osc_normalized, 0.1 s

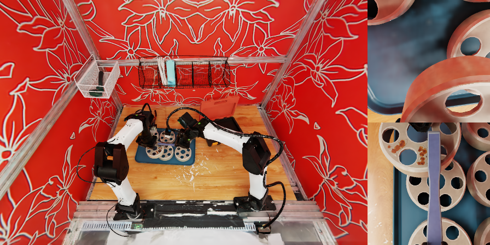R 300 77 137, 10 57 -82, 99 -16 1, 12. L 314 240 99, 0 0 -100, -31 -95 0, 41. Camera -143 45 865, 64 -2 -77, -5 -100 -2

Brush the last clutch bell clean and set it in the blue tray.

[-0.005, -0.004, -0.020, 0.017, -0.004, 0.003, 1.00, 0.003, 0.000, 0.000, 0.000, 0.000, 0.086, 0.55]
